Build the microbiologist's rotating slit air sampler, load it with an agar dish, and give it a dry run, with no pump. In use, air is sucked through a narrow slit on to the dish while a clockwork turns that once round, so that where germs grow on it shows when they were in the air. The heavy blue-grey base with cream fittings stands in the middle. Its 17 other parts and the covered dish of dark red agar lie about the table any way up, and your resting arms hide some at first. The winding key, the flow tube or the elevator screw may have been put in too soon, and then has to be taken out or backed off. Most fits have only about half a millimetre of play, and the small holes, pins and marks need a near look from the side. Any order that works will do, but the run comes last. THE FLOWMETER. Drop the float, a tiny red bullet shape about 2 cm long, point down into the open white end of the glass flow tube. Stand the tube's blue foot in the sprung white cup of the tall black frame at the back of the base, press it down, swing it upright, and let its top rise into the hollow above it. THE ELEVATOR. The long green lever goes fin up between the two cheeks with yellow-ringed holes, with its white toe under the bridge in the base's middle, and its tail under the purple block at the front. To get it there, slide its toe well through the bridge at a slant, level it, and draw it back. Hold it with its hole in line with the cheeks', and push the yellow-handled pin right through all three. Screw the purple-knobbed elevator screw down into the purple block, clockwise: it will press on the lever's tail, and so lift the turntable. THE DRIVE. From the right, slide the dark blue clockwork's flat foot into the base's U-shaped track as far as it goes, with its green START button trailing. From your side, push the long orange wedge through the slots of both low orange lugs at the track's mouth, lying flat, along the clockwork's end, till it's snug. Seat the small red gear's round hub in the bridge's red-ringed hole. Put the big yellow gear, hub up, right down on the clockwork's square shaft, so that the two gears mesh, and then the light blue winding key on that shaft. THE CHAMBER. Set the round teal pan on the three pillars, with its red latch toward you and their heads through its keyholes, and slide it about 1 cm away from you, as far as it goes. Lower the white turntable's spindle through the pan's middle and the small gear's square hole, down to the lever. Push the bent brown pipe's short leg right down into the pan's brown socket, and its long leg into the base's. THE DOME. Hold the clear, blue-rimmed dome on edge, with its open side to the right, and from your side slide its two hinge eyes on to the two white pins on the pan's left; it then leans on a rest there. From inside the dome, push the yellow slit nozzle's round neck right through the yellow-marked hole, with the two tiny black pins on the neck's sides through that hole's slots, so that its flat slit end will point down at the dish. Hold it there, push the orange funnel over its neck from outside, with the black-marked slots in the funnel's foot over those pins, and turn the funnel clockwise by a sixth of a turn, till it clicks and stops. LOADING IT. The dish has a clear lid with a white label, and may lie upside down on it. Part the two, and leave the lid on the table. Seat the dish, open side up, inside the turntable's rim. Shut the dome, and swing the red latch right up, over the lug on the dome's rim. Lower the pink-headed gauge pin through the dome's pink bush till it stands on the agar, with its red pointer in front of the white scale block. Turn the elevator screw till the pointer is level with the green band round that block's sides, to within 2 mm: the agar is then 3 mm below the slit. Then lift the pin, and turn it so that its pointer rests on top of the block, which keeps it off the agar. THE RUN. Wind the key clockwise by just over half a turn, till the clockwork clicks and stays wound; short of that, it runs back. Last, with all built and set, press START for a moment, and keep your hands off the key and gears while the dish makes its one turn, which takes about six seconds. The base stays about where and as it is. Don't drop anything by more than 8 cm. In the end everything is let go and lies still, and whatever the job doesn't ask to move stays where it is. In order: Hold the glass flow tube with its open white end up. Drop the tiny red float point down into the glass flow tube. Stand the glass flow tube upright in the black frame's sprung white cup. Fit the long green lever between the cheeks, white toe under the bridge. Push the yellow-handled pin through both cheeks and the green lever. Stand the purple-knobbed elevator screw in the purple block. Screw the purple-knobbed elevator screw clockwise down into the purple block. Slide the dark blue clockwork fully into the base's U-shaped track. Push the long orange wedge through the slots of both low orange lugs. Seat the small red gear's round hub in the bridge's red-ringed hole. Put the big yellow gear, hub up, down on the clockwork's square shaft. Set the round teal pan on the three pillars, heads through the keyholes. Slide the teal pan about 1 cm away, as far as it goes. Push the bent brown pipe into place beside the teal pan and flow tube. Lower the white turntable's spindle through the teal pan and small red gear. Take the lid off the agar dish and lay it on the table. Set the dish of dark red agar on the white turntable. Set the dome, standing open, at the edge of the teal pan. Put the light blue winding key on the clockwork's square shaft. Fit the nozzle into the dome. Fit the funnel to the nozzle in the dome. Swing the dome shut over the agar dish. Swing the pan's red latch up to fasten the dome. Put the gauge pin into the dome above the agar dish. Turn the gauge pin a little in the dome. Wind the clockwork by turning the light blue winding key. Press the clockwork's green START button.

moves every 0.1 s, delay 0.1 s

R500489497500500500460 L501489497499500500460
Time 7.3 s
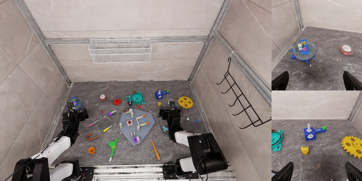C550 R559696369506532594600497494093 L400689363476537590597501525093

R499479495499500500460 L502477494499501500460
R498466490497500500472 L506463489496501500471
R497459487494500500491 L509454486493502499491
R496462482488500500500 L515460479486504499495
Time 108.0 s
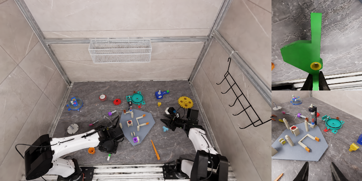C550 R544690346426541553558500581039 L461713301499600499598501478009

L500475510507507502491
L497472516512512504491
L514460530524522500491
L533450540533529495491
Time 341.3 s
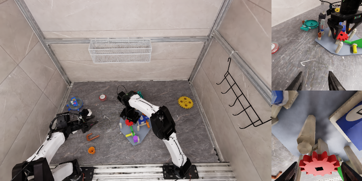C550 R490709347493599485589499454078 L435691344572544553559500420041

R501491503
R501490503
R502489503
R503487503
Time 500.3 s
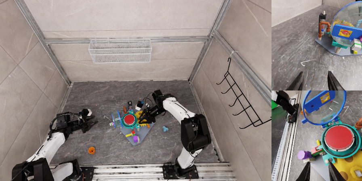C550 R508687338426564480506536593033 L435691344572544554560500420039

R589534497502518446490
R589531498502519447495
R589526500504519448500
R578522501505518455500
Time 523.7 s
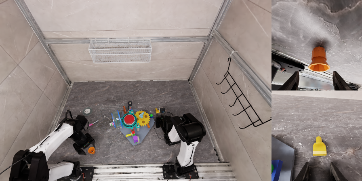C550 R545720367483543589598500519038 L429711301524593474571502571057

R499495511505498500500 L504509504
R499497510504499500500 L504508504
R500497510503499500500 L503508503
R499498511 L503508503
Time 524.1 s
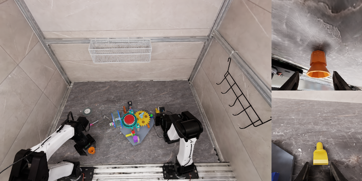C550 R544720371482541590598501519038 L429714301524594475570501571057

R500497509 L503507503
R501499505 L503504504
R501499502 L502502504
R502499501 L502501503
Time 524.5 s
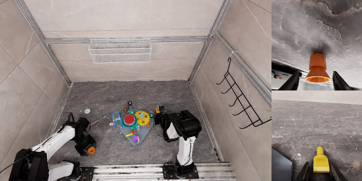C550 R543720373481539590598501520038 L430716301524594476570501571057

R502499501 L502501502
R502499501 L502501502
L501501502
hold
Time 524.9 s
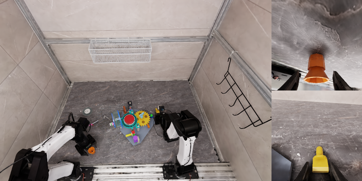C550 R543720373481539590598501520038 L430716301524594477570500572057

hold
hold
R500499500501500500476 L500500500499500500473
R500499500501500500476 L500500500500500500473
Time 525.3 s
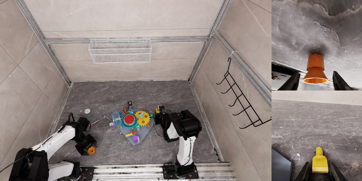C550 R544720373481539590598500520032 L430716302525594476570500572051

R500500500500500500488 L500500500500500500485
R500500500500500500490 L500500500500500500491
R500500500500500500490 L500500500500500500491
R500500500500500500490 L500500500500500500491
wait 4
R501500499499500500490 L499491500501503500490
R501500498498500500490 L498482500502506500490
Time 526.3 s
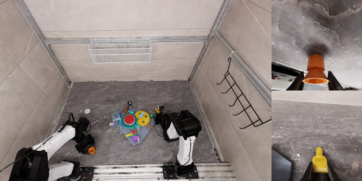C550 R543720373481538590598500520024 L430716301525594476570500572039

R501499497497500499490 L501477512513516498490
R502497496496500499490 L504475523525525496490
R503494496496500499490 L507477527533532495490
R503492495496500499490 L509478529537535495490
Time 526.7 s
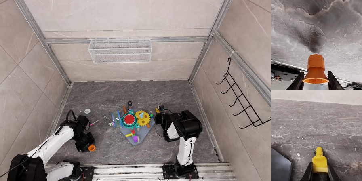C550 R544719373481540590598500521024 L432711305526595485578488561039

R503489495496500499490 L510479533540537494490
R503487495496499499490 L510479534541537494490
R502486494495499499490 L512480533542538495490
R501486493494498499490 L514479532543539494490
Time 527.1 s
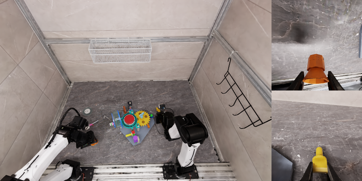C550 R545715373481541589598500520024 L435705311532594511591467523039

R498486490492497499490 L515476533545539493490
R497485490490496498490 L516473534546539492490
R492476489491493498490 L517470533548540493490
R488468489492490498490 L518467533549540493490
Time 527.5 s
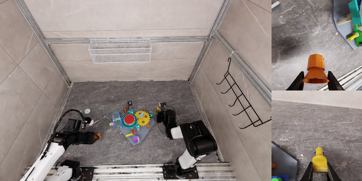C550 R544708371479545587597500523024 L438701318546584531589459478039

R478461485493482498490 L517466532551540493490
R469458483494475497490 L516465531552539493490
R462461481495470497490 L514466529552539494490
R458466479495466497490 L514467526552539494490
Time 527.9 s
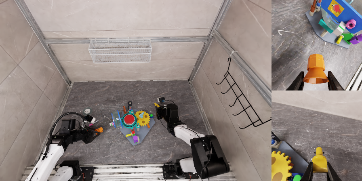C550 R538692370466545583592498539024 L440695325564565541572470437039

R456477476495464498490 L513469523551538494490
R455482474496463499490 L512470520550537494490
R454487473497463500490 L506473529541527494490
R453489474498462501490 L500473541533517495490
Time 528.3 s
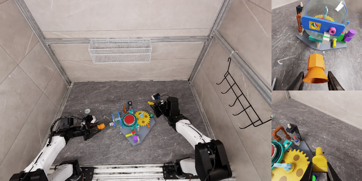C550 R527683367443546568575497566024 L443693331581547536545491411039

R451494474498462502490 L507475531526512496490
R451496472498462504490 L518480514520511497490
R452497471499462506490 L517483502515509498490
R453496471500462507490 L512486500511506498490
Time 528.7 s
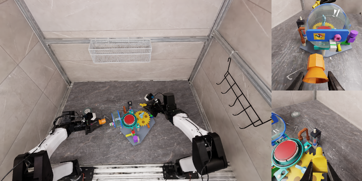C550 R514681363423546544549498587024 L445691338586539534534506406039

R453497471500463509490 L504488502508503498490
R453497471500463511490 L502488502507502498490
R455499472499466512490 L502489502507502498490
R458500475499468513490 L502489502507502498490
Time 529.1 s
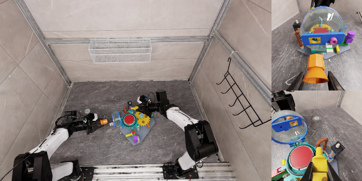C550 R500682358409539516517499599024 L447690337587538532532508406039

R464499477498473512490 L502490502506502498490
R468498479498476512490 L501493501504502498490
R473497480497479511490 L501496501
R475497481497481511490
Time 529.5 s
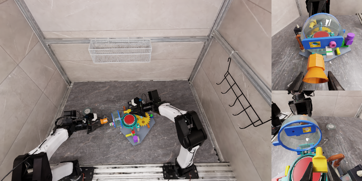C550 R489684354405530493492498600024 L448688338588534532530512405039

R477497483497483510490
R478497484497484510490
R479497488497488508490
R480498490497491506490
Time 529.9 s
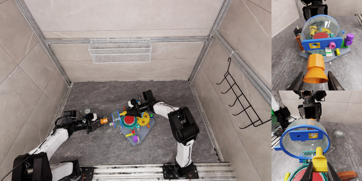C550 R482686352405522479478498598024 L448687338589534532530512405039

R483498490497493504490
R485497491496495502490
R488497490495496501490
R489497489495496501490
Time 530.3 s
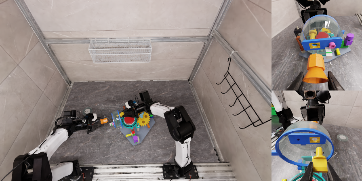C550 R477687350405520475473496596024 L448687338589534532530513405039

R492498490495497500490
R495500491495497500490
R497501492494497499490
R498501492494498499490
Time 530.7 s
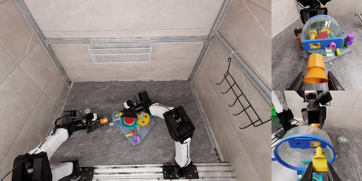C550 R475686350405519474472495596024 L448687338589534532530513405039

R498502492494498499490
R498502492494498499490
R498502493495497499490
R499502494496498500490
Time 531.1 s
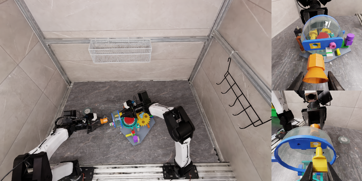C550 R475686349406518473472497596024 L448687338589534532530513405039

R500502496497499500490
hold
hold
hold
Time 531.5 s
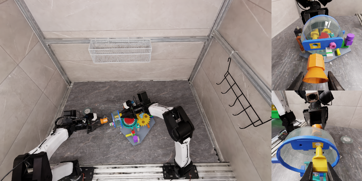C550 R475686348406518471471500596024 L448687338589534532530513405039

hold
R499500499
R498500499
R497499499
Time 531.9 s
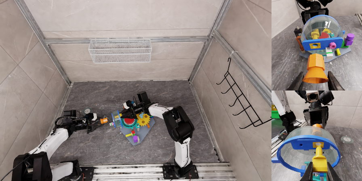C550 R474686348406517471471500596024 L448687338589534532530513405039

R496499499500499500490
R496500499
R495500499
R494499500
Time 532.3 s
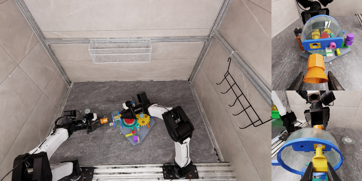C550 R473686347406517470470501595024 L448687338589534532530512405039

R493499501
R495500502
R496500502
R496500502
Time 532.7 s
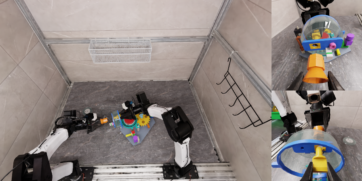C550 R473686346406517469469502595024 L448687338589534532530512405039

R496500502
R496500502
R496500502
R496500502
R496500502
R497500503
R497499505
R497499505503501500490
R497499506
R497500506
R497502506
R497501505
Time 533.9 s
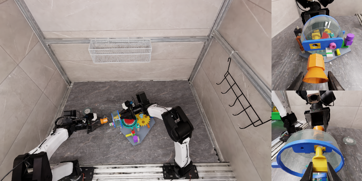C550 R473686346406517469469502595024 L448687338589534532530512405039

R497501505
R498498504
R498495503
R498495503
R498495503
R498497503
R498498503
R497498502
R496498501
R496498501
R496498502
R496498501
R496498502
R496498501
R497499501
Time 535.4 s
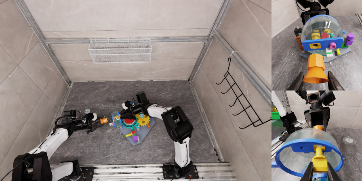C550 R472686347406517470469501595025 L448687338588534532530512405039

R498499501
hold
R503501502
R504501502
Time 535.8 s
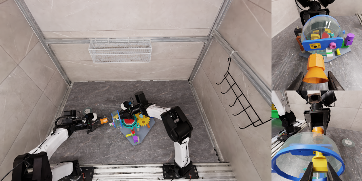C550 R470686346406517470469498595025 L448687338588534532530512405039

R504501502
R504501502
R503501501
R503501500
R502501500
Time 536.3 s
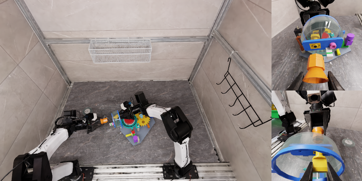C550 R471686346406517470469499595025 L448687338588534532530512405039

R502501500
R502501500
R502501500
hold
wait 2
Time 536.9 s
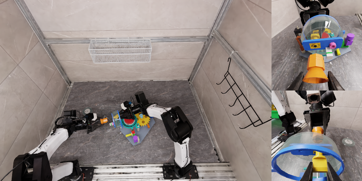C550 R471686346406518470469499595025 L448687338588534532530512405039

R498501498
R495501497
R495501498
R492501497
R490501497
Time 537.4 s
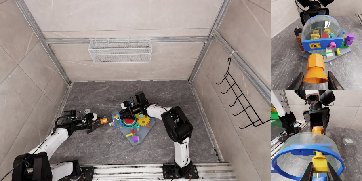C550 R471686346406518470470502595025 L448687338588534532530512405039

R491501498
R489501497503500501490
R487501497503500502490
R488501497504500502490
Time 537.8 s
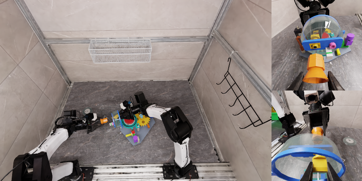C550 R470686346406518470470504595025 L448687338588534532530512405039

R487501497504499502490
R487501497504499502490
R488501497504499502490
R490501498504499502490
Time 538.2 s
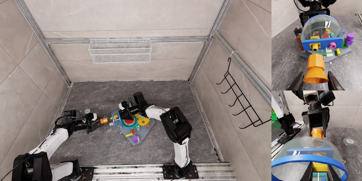C550 R468686345406518471471504596025 L448687338588534532530512405039

R492501499504499502490
R493501499504499503490
R493501499504499503490
R493501499504498503490
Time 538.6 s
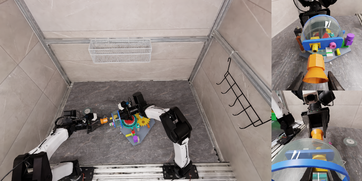C550 R467686345406518471471504596025 L448687338588534532530512405039

R494501499504498502490
R495501499503499502490
R497501500
R498500500
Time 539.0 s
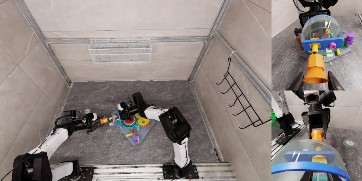C550 R466686345406517471470501596025 L448687338588534532530512405039

R500500500500500500490
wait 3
L501500500
L503500501500499501490
L504500502
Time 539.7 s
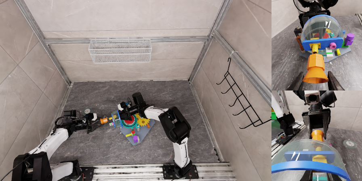C550 R466686345406517470470501595025 L448687338588534532530512405039

L505500503
L506499503
L507499502501499501490
L507500502
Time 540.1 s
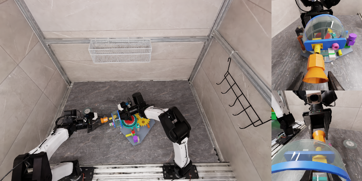C550 R466686345406517470470501595025 L448687339588535534531512406039

L508500502
L508500501
L508501500
L506502499
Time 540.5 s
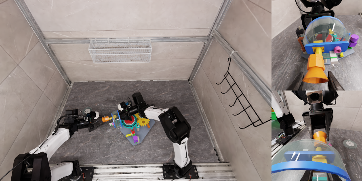C550 R466686345406517470470501595025 L450687340587535534532513406039

L504502498
L504502498
L504502498
L504502498
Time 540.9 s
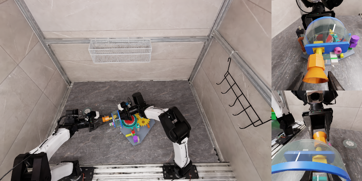C550 R466686345406517471470501595025 L450687341587535535532512406039

L504502498
L503502498
L503502498
L505502498
L507502499
L509501500
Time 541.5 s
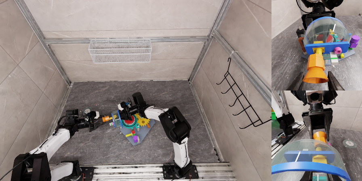C550 R466686345406517471470501595025 L450687341587535535533512406039

L511502500
R498500498 L511502501
R497499497 L512502501
R495499497 L500500500500500500490
